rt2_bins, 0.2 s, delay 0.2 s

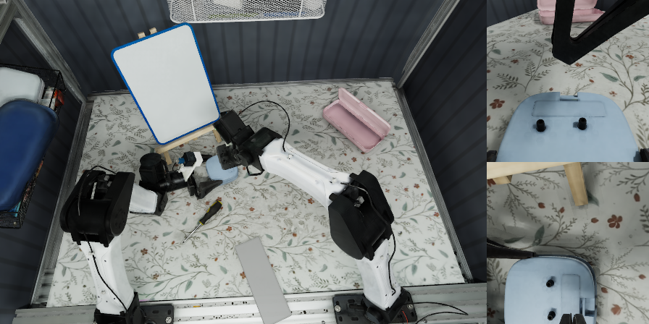R 419 43 93, 42 28 -86, 33 -93 -14, 0. L 400 100 38, 33 -93 -18, -94 -33 1, 88. Camera 19 10 836, 45 0 -89, -5 -100 -2

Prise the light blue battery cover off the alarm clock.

0 129 128 124 129 129 127 216 128 128 128 128 128 128 52
